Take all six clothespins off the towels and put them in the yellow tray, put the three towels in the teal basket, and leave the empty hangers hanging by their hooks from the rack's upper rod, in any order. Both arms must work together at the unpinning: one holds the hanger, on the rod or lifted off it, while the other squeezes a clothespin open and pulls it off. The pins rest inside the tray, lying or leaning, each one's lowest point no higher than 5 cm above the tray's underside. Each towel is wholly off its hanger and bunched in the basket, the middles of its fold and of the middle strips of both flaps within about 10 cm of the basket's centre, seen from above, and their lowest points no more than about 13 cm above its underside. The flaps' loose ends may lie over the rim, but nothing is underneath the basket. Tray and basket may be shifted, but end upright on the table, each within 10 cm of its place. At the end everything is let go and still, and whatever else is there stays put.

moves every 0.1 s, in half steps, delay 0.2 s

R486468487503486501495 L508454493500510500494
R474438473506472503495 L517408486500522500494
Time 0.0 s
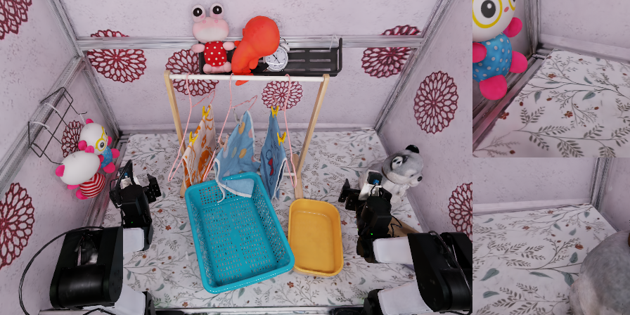C550 R602688380524519595597496476093 L414687384461525589592501540094

R464408463512460505491 L524362482502530499491
R455408461509452504494 L528344485503534501494
R446432461499448503491 L536368482491538500491
R439440465495444503494 L540398478482540501494
R437430464496442502491 L546406475479542500491
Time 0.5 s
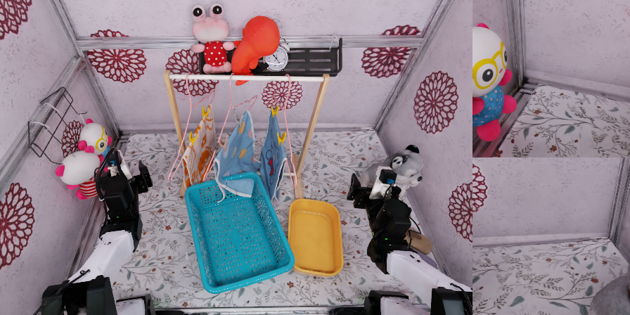C550 R599671374508508599600500492082 L416662381472517594596499529081

R436422462499442503494 L550402475482542501494
R437420460500442504491 L567396477484542500490
R436418458502442504494 L581396478488542500493
R436416455503442505491 L603410484488540500491
R436410451505440504494 L622426490491538500495
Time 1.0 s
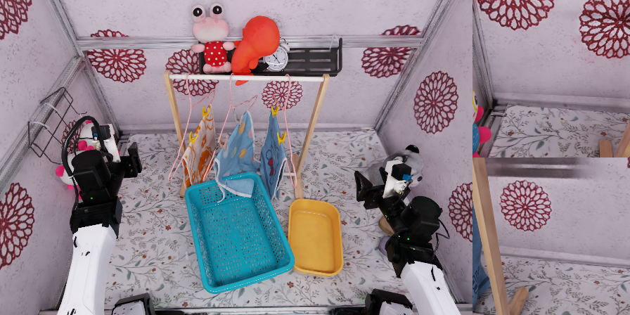C550 R590653368478504598598501522068 L423636378493520598600500508067

R441416455504446507492 L618460499491530500494
R446426457504452507494 L601484506491518500500
R451436461503456505500 L583494509491508500500
R465454469500468504500 L550490509
R469448469503470505494 L548484508
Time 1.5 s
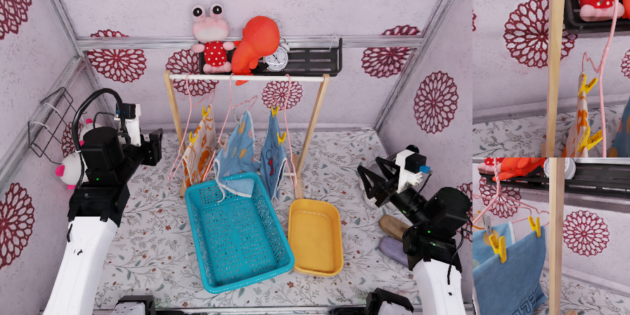C550 R581637361451498587587500549056 L447624378517523596599500483057

R469444469503470505494 L554482511504494500500
R471434468503468505500 L570484516506496499500
R477442474505474504500 L550482516506496499500
R483462482504484503500 L546476518510492497495
R489480488501490502500 L554466518513492495495
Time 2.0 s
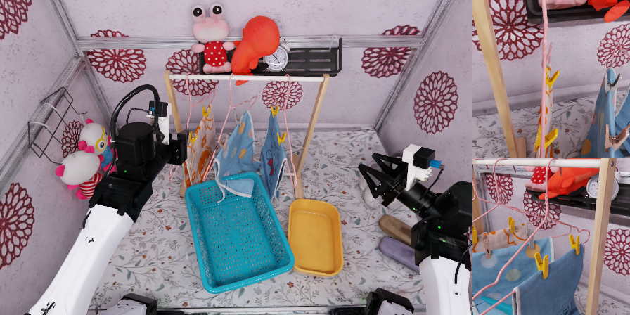C550 R576627356436494576576501564050 L463627379521528594598501478057

R496486493 L572464522513496495500
R497486495 L554466518513496495500
R498486496 L550468520512494493500
R501484497 L556468519512494493500
R502486499 L574466523514496492500
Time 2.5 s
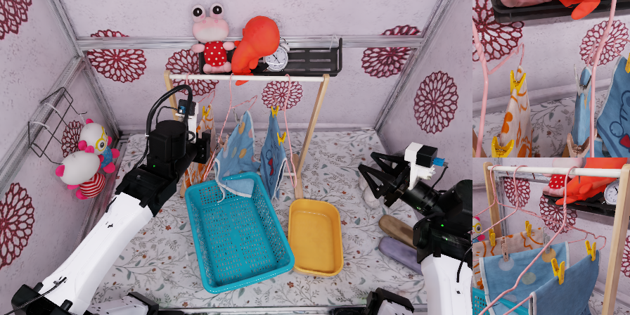C550 R574625354431494572572501569050 L476628382522529593597502476053

R502492499 L558470518512496493500
L555470520512494493500
L559468520512494493500
L574466523513496491500
L560470517511496491500
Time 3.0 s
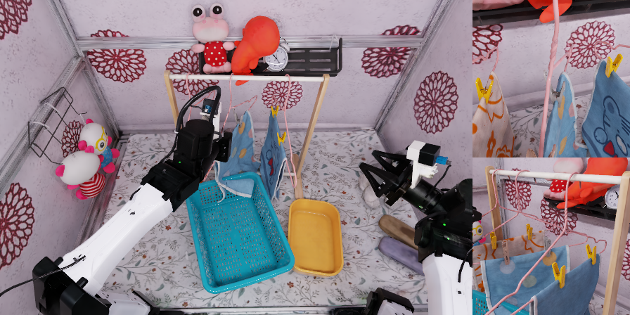C550 R574623353431493572572501569050 L490629385523528593597503475053

L558474518510496492494
L562472521510496492494
L572470522511496491500
L562476516510498492500
L552480515508496493500
